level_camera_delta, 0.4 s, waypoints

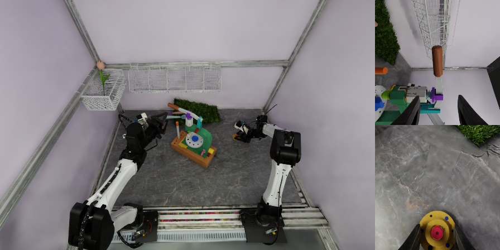R 338 865 603, -62 71 34, 48 0 88, 39. L -106 550 488, 55 1 83, 3 -100 0, 45. Camera 888, 0 78 63, 100 0 0

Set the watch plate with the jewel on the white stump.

R500495502500500500501 L500500500500500500501
